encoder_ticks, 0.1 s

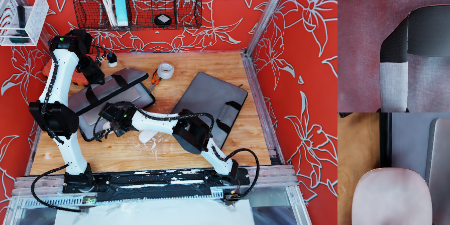R joints 65 129 102 -30 8 -64, 255 194 58, 34 43 -84, 70 47 53, 57. L joints -5 115 125 -90 9 50, 395 231 210, 14 -18 -97, -84 -55 -1, 18. Camera -155 -31 916, 48 -3 -88, -5 -100 1
2791,3513,3214,1704,2136,1322,57,1989,3361,3468,1024,2153,2620,18

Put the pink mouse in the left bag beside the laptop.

2783,3534,3261,1708,2145,1307,53,1989,3361,3468,1024,2153,2620,0
